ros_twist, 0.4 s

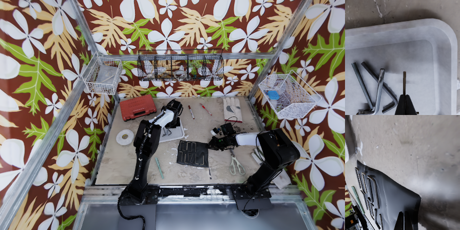R 274 -120 17, 12 68 -72, -12 -71 -69, 0. L 428 104 47, 24 -1 -97, 2 -100 2, 2. Camera -118 114 892, 61 -1 -79, -5 -100 -2

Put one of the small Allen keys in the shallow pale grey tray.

right_twist: {linear: {x: -0.002, y: -0.001, z: 0.000}, angular: {x: 0.00, y: 0.00, z: 0.00}}
right_gripper: {position: 0.000}
left_twist: {linear: {x: -0.001, y: 0.000, z: -0.023}, angular: {x: 0.01, y: 0.02, z: 0.00}}
left_gripper: {position: 0.017}
